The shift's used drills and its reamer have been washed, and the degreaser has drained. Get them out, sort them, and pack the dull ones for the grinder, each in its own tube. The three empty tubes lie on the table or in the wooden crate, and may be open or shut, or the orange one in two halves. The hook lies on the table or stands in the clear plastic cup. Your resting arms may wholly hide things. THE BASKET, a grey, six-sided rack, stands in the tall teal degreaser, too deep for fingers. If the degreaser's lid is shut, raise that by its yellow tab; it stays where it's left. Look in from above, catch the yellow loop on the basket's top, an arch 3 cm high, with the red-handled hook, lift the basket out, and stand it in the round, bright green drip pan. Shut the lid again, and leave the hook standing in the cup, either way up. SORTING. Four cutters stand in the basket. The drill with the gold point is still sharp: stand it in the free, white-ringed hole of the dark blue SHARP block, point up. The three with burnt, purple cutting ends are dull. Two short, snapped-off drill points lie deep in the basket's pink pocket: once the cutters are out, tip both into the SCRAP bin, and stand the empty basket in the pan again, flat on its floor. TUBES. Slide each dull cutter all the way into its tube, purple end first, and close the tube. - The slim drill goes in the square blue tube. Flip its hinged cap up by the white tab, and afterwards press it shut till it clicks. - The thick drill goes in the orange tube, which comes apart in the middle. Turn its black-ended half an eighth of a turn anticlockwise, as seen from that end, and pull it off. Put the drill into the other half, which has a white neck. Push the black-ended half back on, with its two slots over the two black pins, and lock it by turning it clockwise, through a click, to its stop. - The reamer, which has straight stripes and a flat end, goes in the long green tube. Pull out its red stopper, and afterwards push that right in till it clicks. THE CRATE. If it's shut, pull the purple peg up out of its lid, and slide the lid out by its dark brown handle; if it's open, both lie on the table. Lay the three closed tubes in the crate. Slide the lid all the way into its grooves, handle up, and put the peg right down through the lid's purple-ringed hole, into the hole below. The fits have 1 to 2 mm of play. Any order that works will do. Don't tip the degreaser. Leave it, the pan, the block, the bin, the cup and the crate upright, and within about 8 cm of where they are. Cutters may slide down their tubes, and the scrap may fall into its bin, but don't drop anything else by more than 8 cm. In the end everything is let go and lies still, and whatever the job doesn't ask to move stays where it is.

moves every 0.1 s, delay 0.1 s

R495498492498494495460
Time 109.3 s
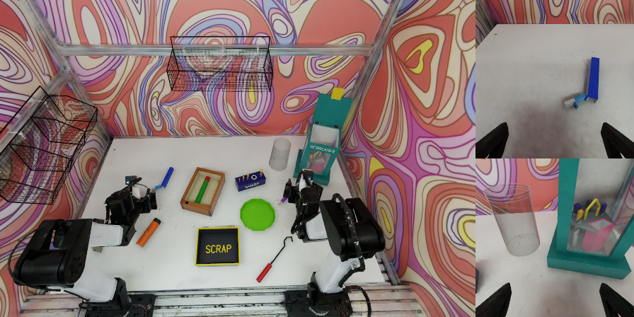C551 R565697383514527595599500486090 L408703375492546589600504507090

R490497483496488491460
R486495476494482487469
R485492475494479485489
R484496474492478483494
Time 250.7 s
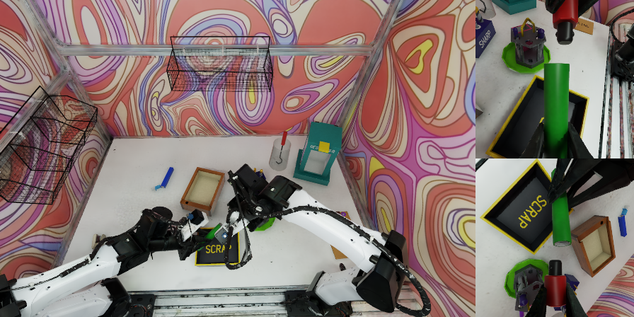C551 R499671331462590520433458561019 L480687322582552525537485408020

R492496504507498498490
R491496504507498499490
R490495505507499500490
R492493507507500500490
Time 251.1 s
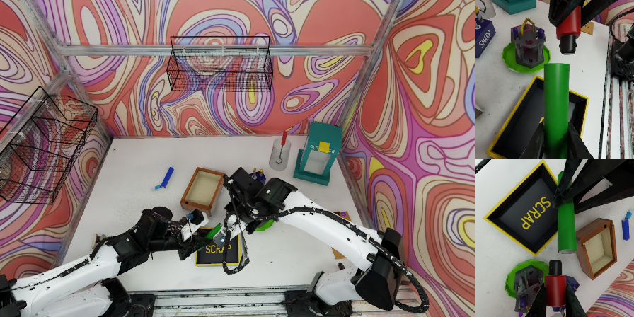C551 R498673329463591519430459559019 L480687322582552525537485408020

R494493508507501501490
R495492509506501501490
R495491509506501502490
R495491508506501502490
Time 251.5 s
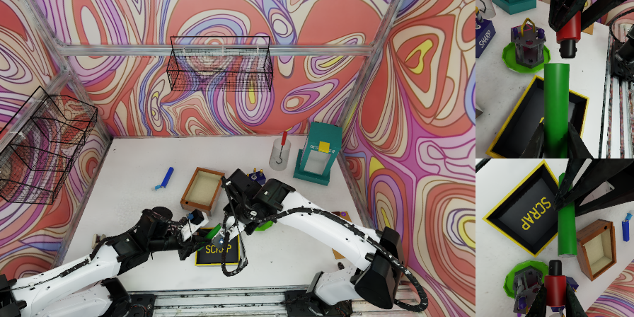C551 R497673329464591520430460558019 L480687322582552525537485408020

R495491508506501502490
R496492507505501502490
R497493506504501501490
R498494504
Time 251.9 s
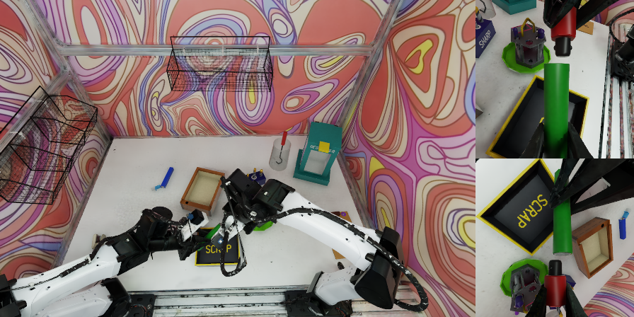C551 R496672331463590524430457557019 L480687322582552525537485408020

R498495502
hold
hold
hold
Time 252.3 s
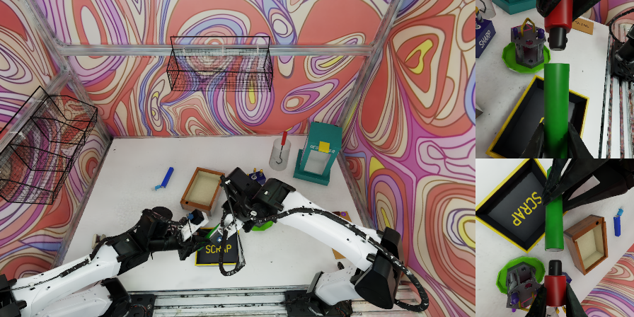C551 R496671332463589525431455557019 L480687322582552525537485408020

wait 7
R499503498
R497505498500499498490
R496506498
R498505499
R500502501
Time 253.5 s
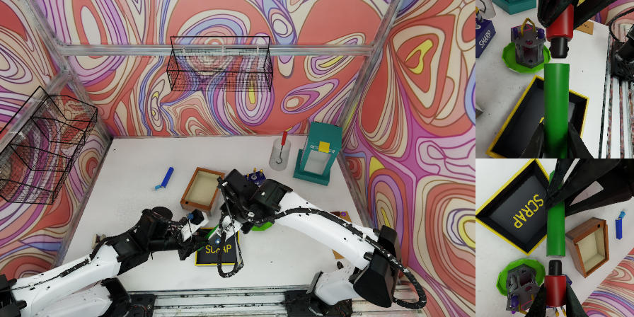C551 R495672331464590524429457556019 L480687322582552525537485408020

hold
hold
R499502501
R497504499
R495505498
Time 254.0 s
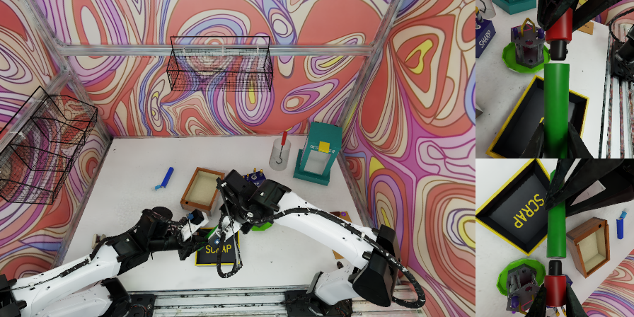C551 R495672331464590525430457556019 L480687322582552525537485408020

R494507498
R496508499
R497507499
R497507499
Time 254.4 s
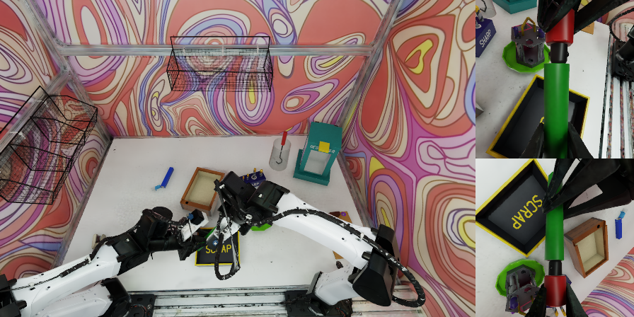C551 R494672330465590526430456556019 L480687322582552525538485409020

R497507499
R497507499
R497506499
R498505498
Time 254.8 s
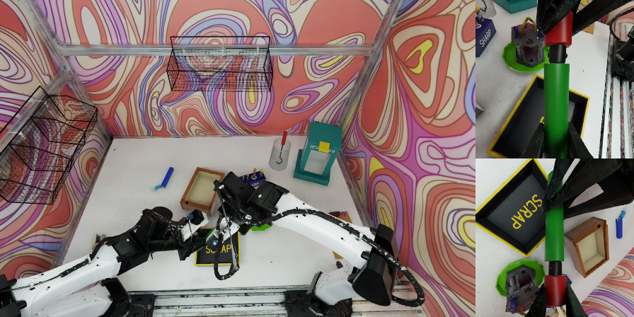C551 R493673331465590526430457556019 L480687322582552525538485409020

R499503498
hold
hold
hold
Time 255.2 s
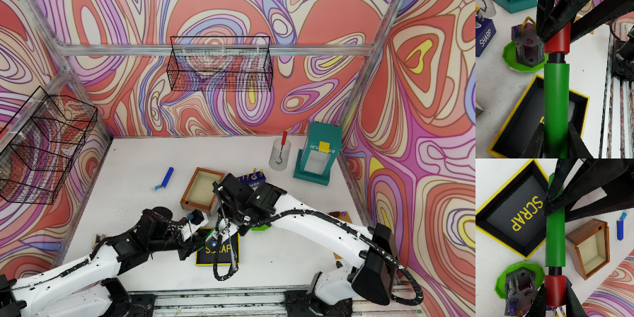C551 R493674330465590525430457556019 L480687322582552525538485409020

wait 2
R498501499
R496503498
R496503497
R494505497500499499490 L501498500
R492506496 L501497501
R492506496 L501497501
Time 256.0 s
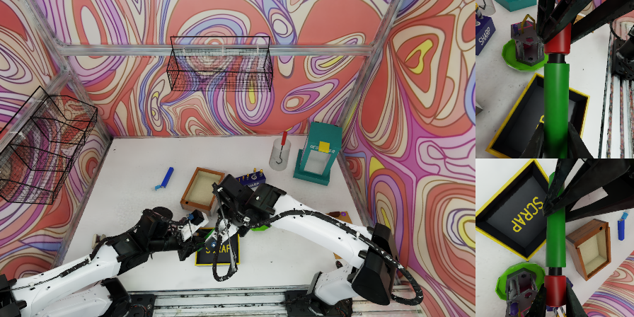C551 R493675330465590526430457557019 L480688321581553524538484409020

R492506496 L501497501
R493505497 L502496501
R493504497 L502496501
R493504497 L502496501
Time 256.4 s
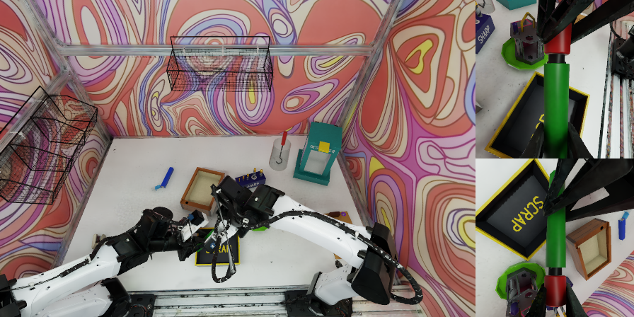C551 R492675330466590526429457556019 L479688321581553524538484409020

R493504497 L502496501
R493504497 L502495501
R497502499 L501498500
R498501499 L501496501
R498501499 L501496501
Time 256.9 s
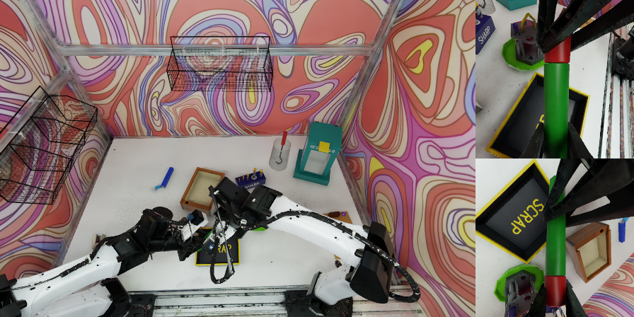C551 R491676329466590526429457556019 L479688322581553524538484409020

R498501499 L502496501
R498501499 L502496500
R498500499 L502496501
R499500499 L502496501
L502496501
R499500498 L502496501
L502496501
L502496501
L501496501
R501498500500500500517 L502496501
R502497501500500500517 L502496501
R502497501500500500515 L501496501
R509496505 L495510498497499505490
R522483510503504498500 L491521495493498508490
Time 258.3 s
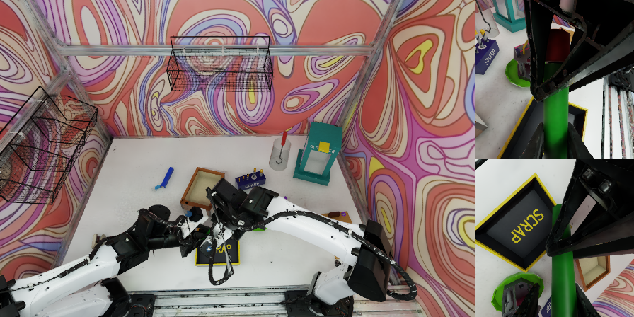C551 R488677327462590521428457555035 L482681323586543527535488407020

R533473513503506497500 L490524495493498509490
R539466514503506497500 L490523495493498509490
R543471515501513498500 L477518497487493511490
R543481512499519499500 L465510500483489512490
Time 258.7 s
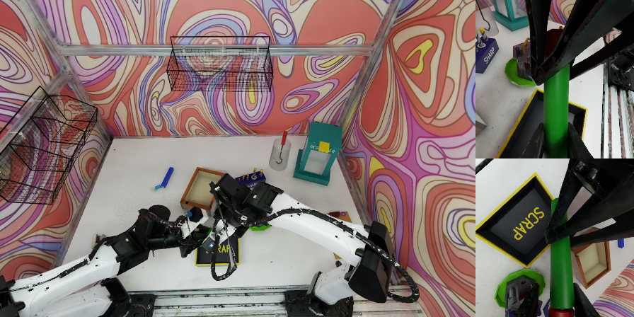C551 R493671329461590521432457559035 L480683323583549526537485408020

R543494510496525498500 L456499501480485511490
R544501510494529498500 L453493502478483510490
R555512508490532493486 L452498505476481511490
R566521506487535488486 L451503509475478512490
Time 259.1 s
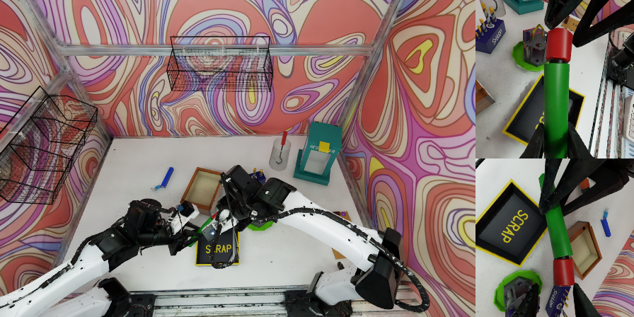C551 R495670331458588522446456572030 L470678326577556530550477416020

R555513508490534492492 L464509508475482510490
R545505512493533496500 L474516509474485510490
R541502516494533498500 L486522518475486509490
R539502517494533498500 L494524526477487508490
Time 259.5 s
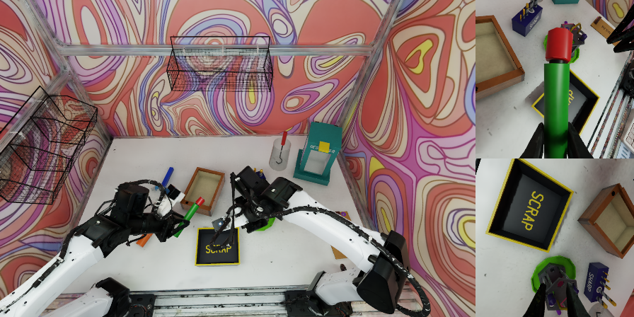C551 R505676334467592520471470591022 L462678334566568531566466434020

R533500513497525497500 L497520519483490506490
R529500512497523497500 L500516521487491504490
R527502512496522497500 L504514526489491503490
R528503515496523497500 L508517533489490503490
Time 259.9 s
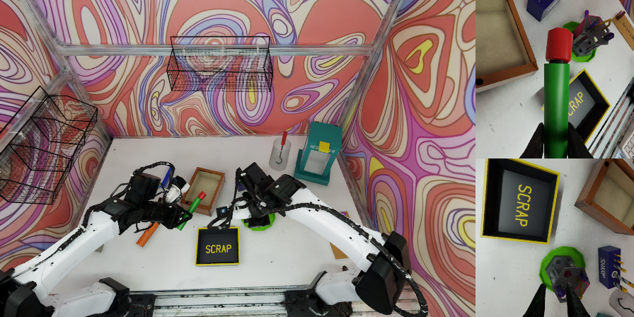C551 R508676337469593521489474596022 L464683343561575527573461443020

R527505517495523496500 L510519536489490504490
R525504518495523497500 L510518536489490503490
R523503519495523497500 L510516537490490503490
R521500521496523498500 L510517537490489503490
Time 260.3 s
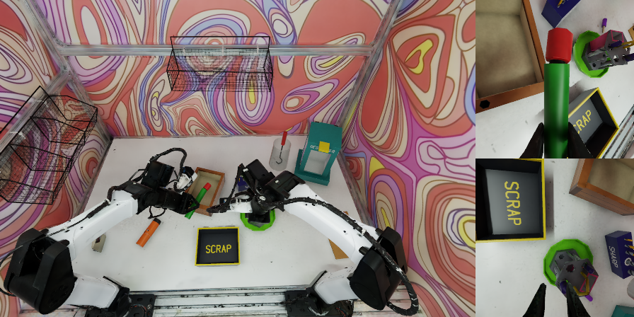C551 R511680340472594519504482598022 L468687355557578525578459452020

R518497523497523499500 L510519535489490504490
R517495525498523499500 L510520534488490504490
R516494527498523499500 L510521533488490504490
R516494527498523499500 L508523529487490505490
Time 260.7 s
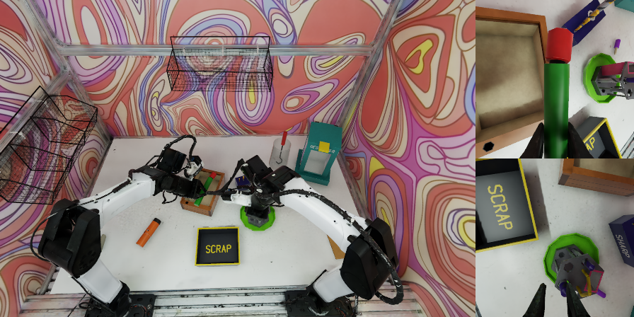C551 R511683345474595516524490596022 L473692371553580526582458462020

R516494526498521499500 L506523524486491505490
R516493521500518498500 L503521513487493505490
R516493523499519498500 L498517501489495505490
R516493525498520498500 L494514491490496504490
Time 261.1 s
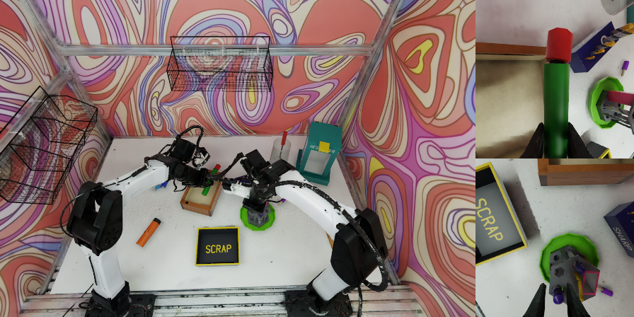C551 R511684350475596515538495592022 L476694379551582525585457469020

R517494527498521498500 L494513488491498504490
R519494520499517497500 L495512489492498504490
R519494515499515497500 L495512489492499504490
R519492515500514497500 L495511490493499503490
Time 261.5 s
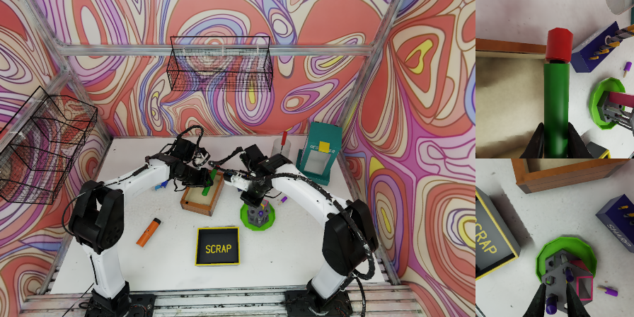C551 R511685355475596515549499587022 L476695378550583524586457471020

R518492516500514496500 L496511491494499503490
R519493516499513496500 L496509493495499502490
R519494516499513496500 L497506496497499501490
R520494515499513496500 L499503497
